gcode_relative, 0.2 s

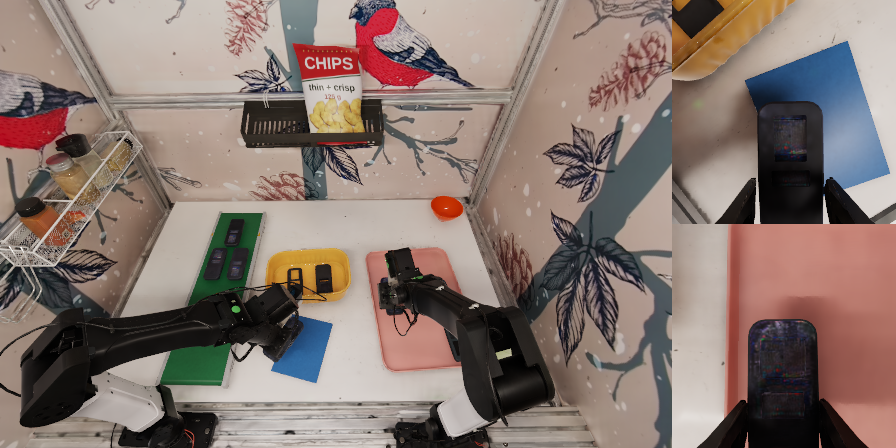R 333 -214 52, 46 7 -89, 12 -99 -1, 46. L 194 72 75, 28 -18 -94, -52 -85 1, 46. Camera -131 -86 847, 68 4 -74, 4 -100 -1

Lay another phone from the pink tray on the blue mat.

T1 G91 G1 X0.1 Y0.2 Z5.7 A0.1 B0.2 C0.0 S35.5
T2 G91 G1 X0.1 Y2.4 Z2.3 A0.1 B0.0 C-0.2 S35.2
